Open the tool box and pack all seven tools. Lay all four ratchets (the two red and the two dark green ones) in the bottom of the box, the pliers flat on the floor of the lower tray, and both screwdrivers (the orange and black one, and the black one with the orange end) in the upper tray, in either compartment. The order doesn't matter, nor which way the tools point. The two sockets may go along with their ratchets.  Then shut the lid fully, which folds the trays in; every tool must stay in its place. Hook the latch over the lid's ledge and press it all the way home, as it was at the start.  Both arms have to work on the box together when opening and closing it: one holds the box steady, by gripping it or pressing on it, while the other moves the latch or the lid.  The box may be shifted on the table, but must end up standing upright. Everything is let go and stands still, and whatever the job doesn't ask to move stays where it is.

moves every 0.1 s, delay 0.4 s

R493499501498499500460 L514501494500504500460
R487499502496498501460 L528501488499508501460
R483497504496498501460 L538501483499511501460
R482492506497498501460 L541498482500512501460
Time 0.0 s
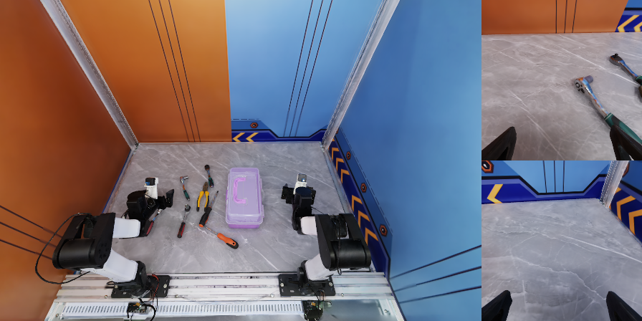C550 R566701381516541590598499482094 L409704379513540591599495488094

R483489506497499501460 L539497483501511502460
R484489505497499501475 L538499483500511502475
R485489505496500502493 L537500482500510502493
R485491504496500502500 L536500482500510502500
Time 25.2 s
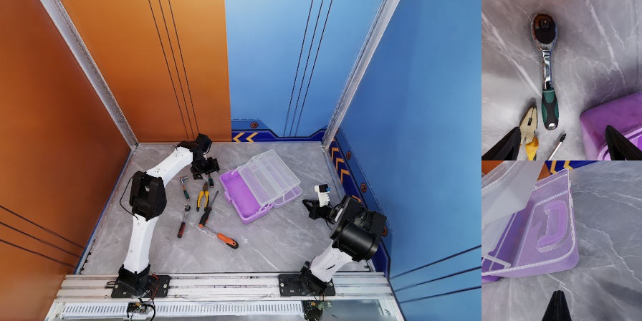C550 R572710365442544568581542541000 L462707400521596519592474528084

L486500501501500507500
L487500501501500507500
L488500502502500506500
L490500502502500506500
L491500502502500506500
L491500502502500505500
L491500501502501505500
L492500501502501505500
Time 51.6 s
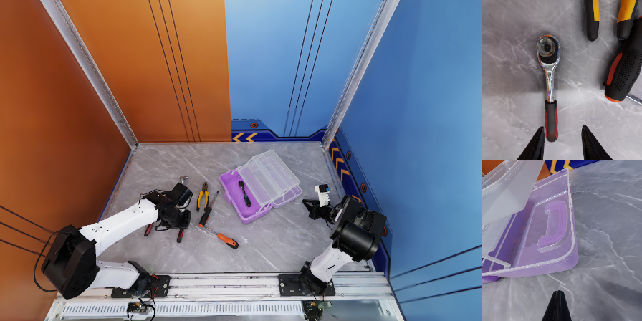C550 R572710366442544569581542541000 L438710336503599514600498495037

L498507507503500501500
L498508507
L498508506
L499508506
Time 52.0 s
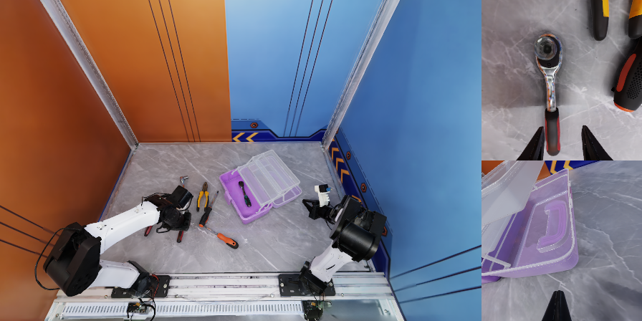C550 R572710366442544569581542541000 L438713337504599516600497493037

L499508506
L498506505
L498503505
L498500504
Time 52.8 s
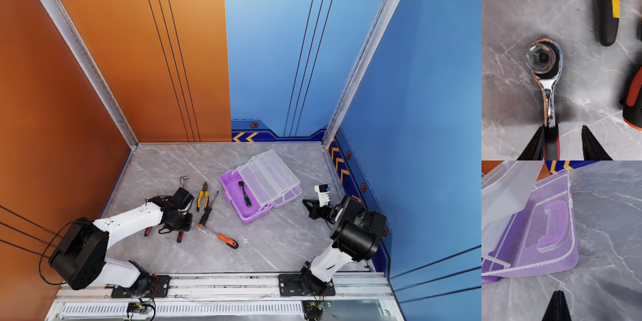C550 R572710366442544569581542541000 L439718339504599517600497493037

L497500502
L497500502
L497500502
L497500502
L497500502
L497500501
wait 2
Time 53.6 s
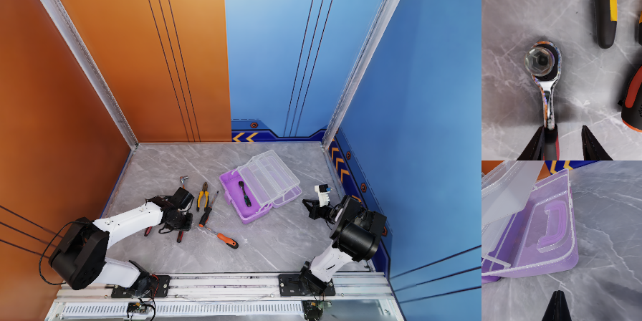C550 R572710366442544569581542541000 L439718339504598517600497493037

hold
hold
L500502500
L500505500
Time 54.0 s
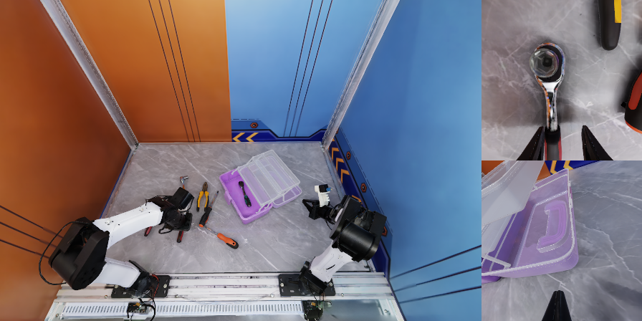C550 R572710366442544569581542541000 L438718339503598518600498493037

L501504500
L501503501
L501501502
L501500501
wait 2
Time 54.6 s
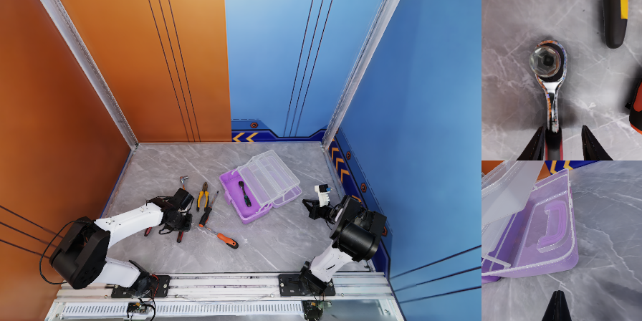C550 R572710366442544569581542541000 L438719339502598518600499493037

L499501499
L496502497499499500500
L494503495
L494502496
L497500497
L500497500
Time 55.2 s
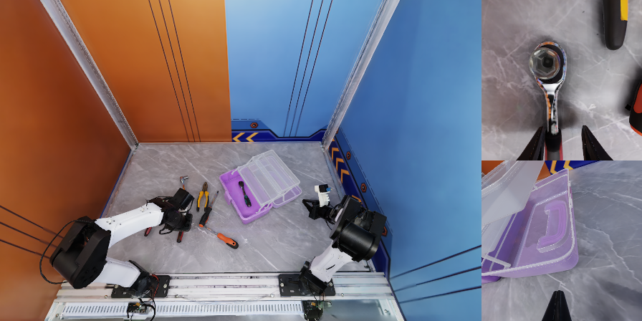C550 R572710366442544569581542541000 L437720339502598518600499494037

L502495502
L502495502
L502495501
L502496501
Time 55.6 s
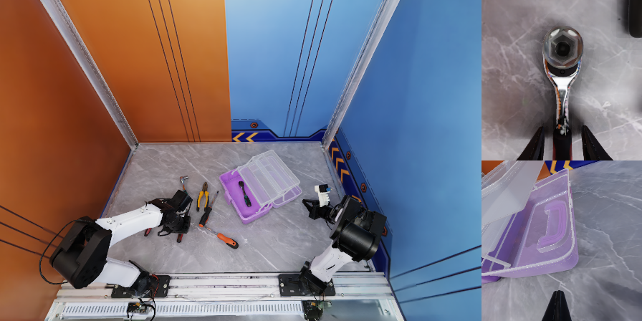C550 R572710366442544569581542541000 L435721337501599516600500495037

L502498500
hold
hold
hold
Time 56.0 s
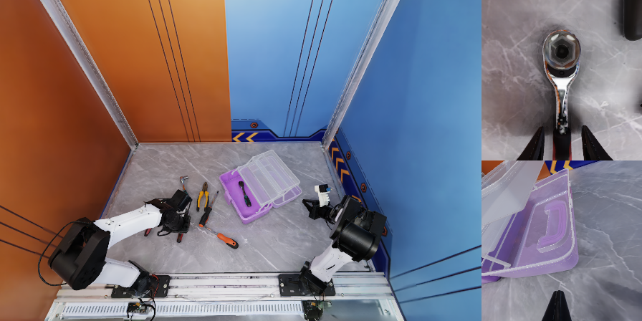C550 R572710366442544569581542541000 L435720338502598517600499495037

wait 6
L501499500499500500463
L501499500499500500463
L501499500499500500485
L501499500499500500486
L501499500499500500486
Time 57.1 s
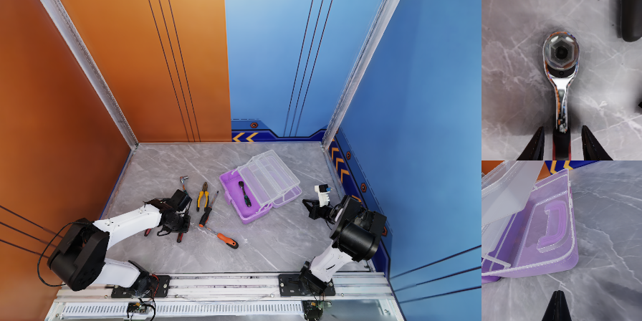C550 R572710366442544569581542541000 L435720338502598517600499495016

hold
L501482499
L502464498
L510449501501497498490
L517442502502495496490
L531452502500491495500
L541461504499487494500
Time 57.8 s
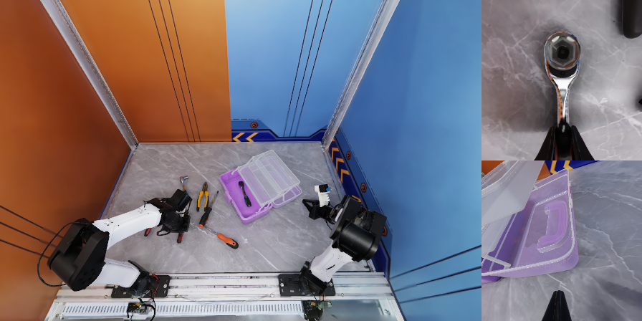C550 R572710366442544569581542541000 L435717337501599515600500495011

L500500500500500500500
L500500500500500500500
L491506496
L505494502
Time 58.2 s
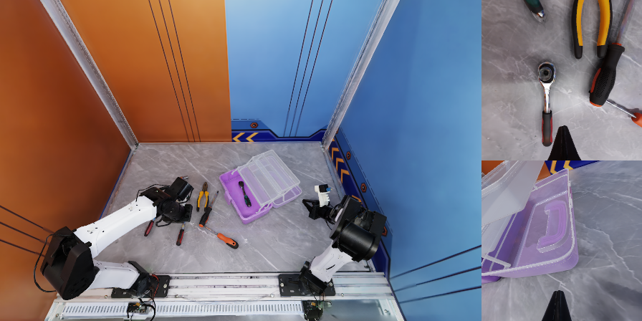C550 R572710366442544569581542541000 L446698341507597522600493498000

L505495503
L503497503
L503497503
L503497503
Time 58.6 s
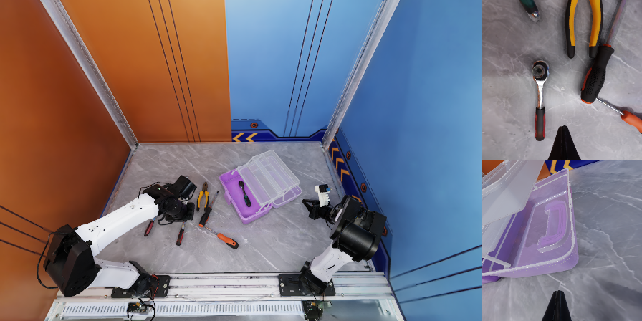C550 R572710366442544569581542541000 L445699341507598520600493499000

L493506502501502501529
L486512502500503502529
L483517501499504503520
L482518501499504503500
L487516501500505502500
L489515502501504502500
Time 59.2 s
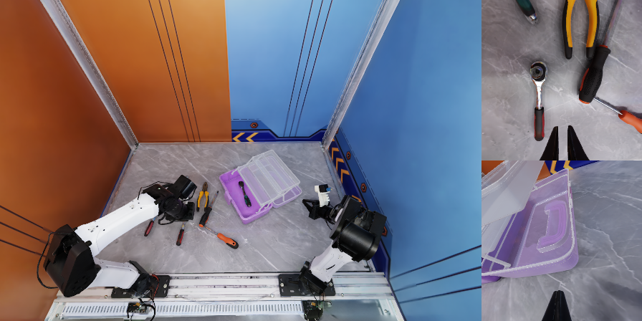C550 R572710366442544569581542541000 L444699341506598520600494498029

L491513502501504501500
L492511502501503501500
L493510502
L493511501
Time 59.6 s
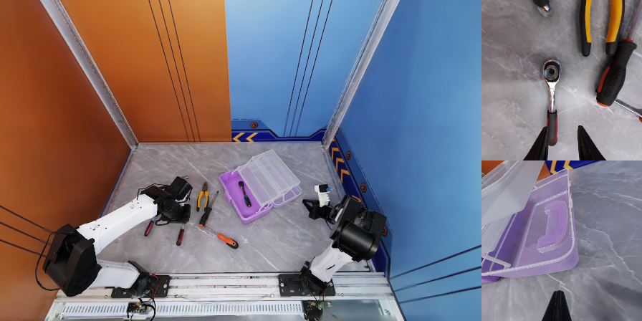C550 R572710366442544569581542541000 L439704340503598517600497496029

L493511501501502501500
L493510501
L496506502
L497505502
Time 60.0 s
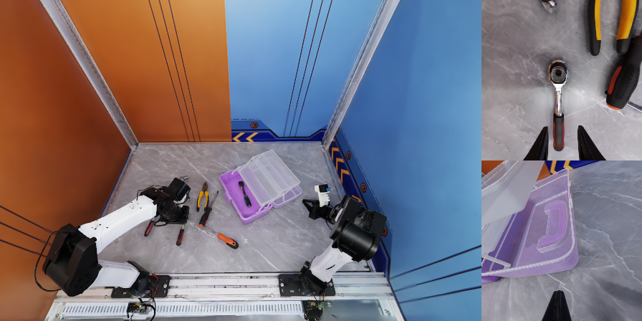C550 R572710366442544569581542541000 L437706340503599517600498494029

L498504501
L498504501
L498504501
L498504500
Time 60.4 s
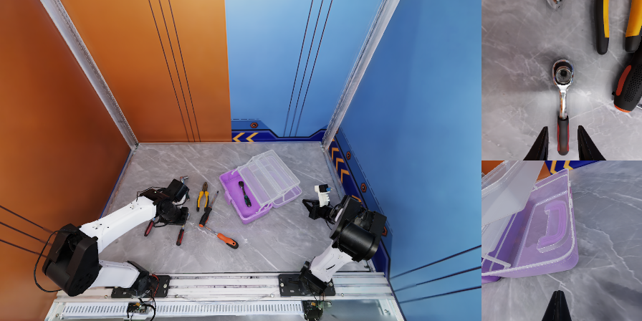C550 R572710366442544569581542541000 L436708341502599517600499493029

L498504501
L498504500
L498504500
L498504500
L498504500
L498504500
L498503501
L498502501
L499500502
hold
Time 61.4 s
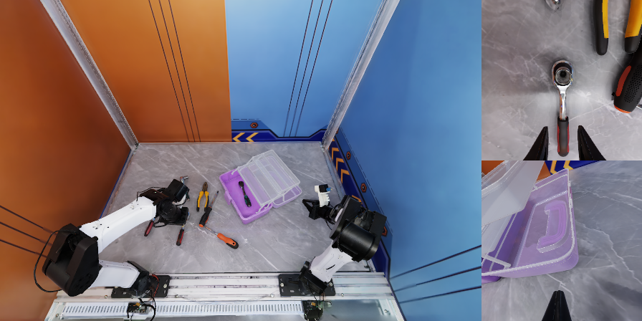C550 R572710366442544569581542541000 L436708340503599517600499493029

hold
hold
L499510502500500501500
L499519503
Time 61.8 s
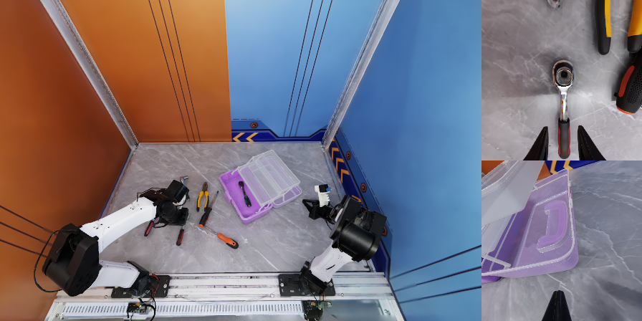C550 R572710366442544569581542541000 L435709341503598517600499492029

L499522502
L500523503499500502500
L501519506
L501517506
L500512504
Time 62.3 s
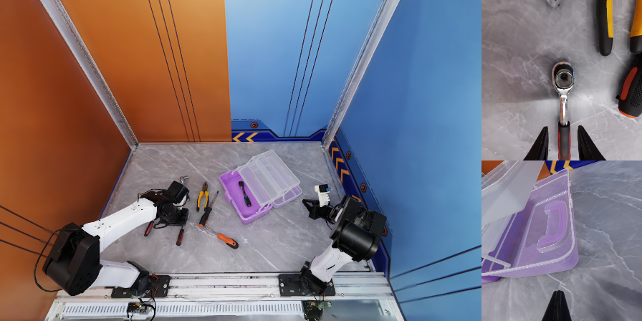C550 R572710366442544569581542541000 L435713340502599517600499492029

L500511503
L499510504
L499513503
L498514502
